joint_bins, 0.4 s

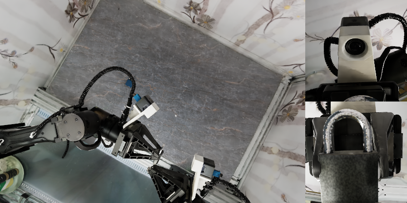R joints 52 53 86 -37 -25 71, 107 -51 499, 22 97 -9, 26 -14 -96, 15. L joints -48 67 74 7 38 -84, 150 -29 509, 4 -98 17, -29 16 94, 31. Camera 234 31 920, 5 2 -100, 48 -87 1

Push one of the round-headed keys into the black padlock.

110 129 125 134 97 135 0 128 128 128 129 128 128 51
